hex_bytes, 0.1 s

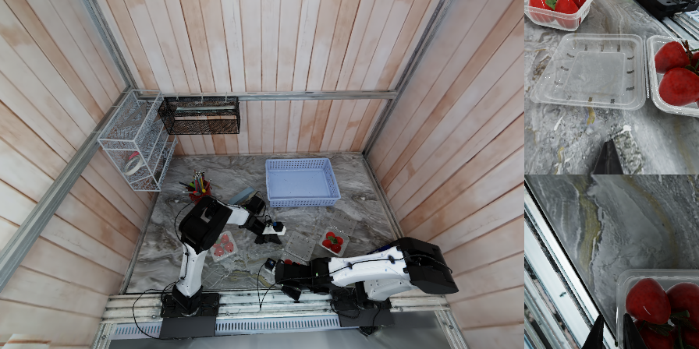R 79 856 188, -34 92 18, 46 0 89, 18. L 65 886 348, 77 53 -35, -36 -8 -93, 0. Camera 900, 0 78 63, 100 1 0

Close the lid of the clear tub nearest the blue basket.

7F97FF806800800800CAE7DC7F981580A800801FFF
